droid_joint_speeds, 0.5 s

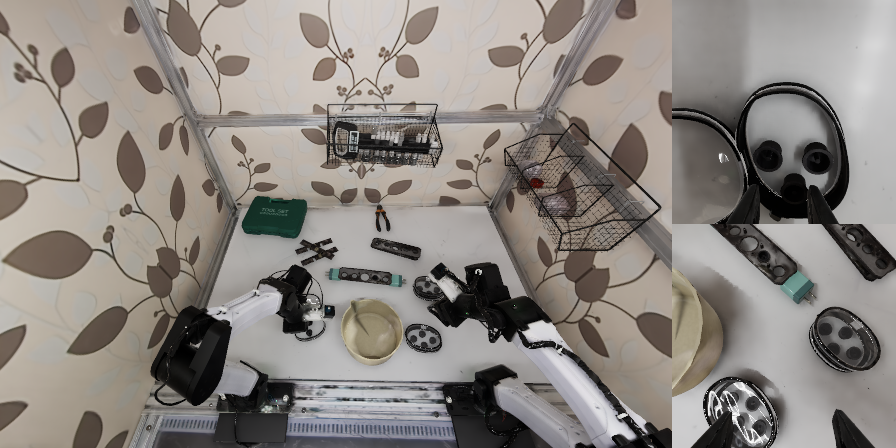R joints 15 49 39 -46 -13 -18, 211 -205 149, 48 36 -80, 60 -80 -1, 61. L joints -26 80 39 -43 5 62, 198 191 37, 7 -14 -99, -100 -4 -7, 29. Camera -145 48 887, 66 4 -75, 1 -100 -4

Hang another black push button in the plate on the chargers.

[0.00, 0.00, 0.00, 0.00, 0.00, 0.00, 0.36, 0.02, 0.11, 0.00, -0.01, 0.01, 0.02, 0.69]
